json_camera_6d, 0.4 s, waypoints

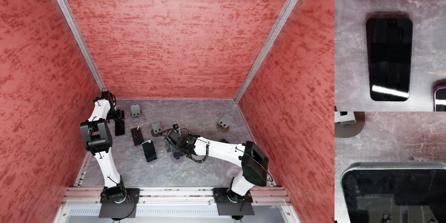R 55 194 827, -13 12 98, 97 -18 15, 95. L -356 62 941, -5 48 87, 97 -18 16, 94. Camera 877, 1 -64 -77
{"right": {"position": [0.055, 0.194, 0.827], "rotation": [-0.193, -0.977, 0.093, 0.973, -0.178, 0.146], "gripper": 0.095}, "left": {"position": [-0.356, 0.062, 0.941], "rotation": [-0.229, -0.857, 0.462, 0.972, -0.176, 0.156], "gripper": 0.094}}

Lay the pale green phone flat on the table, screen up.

{"right": {"position": [0.055, 0.194, 0.827], "rotation": [-0.193, -0.977, 0.091, 0.973, -0.179, 0.144], "gripper": 0.058}, "left": {"position": [-0.356, 0.062, 0.941], "rotation": [-0.229, -0.858, 0.461, 0.972, -0.176, 0.156], "gripper": 0.095}}
